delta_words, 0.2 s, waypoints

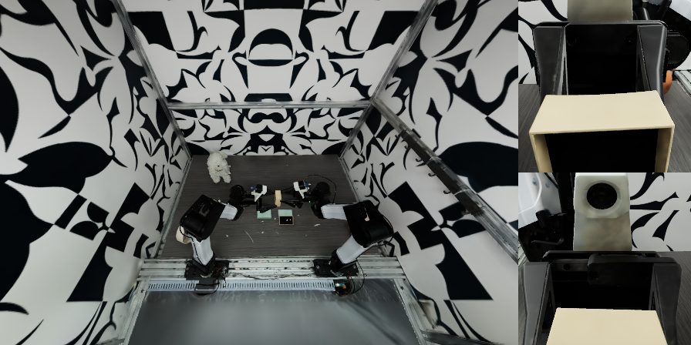R 118 691 400, -100 -1 -1, -1 0 100, 46. L 79 715 396, 100 -2 0, 0 0 -100, 70. Camera 893, 0 78 62, 100 -1 0

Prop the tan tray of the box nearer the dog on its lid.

R tipaway 0 close 2 L right 7 down 9 away 4 tipnear 1 tipleft 1 close 5
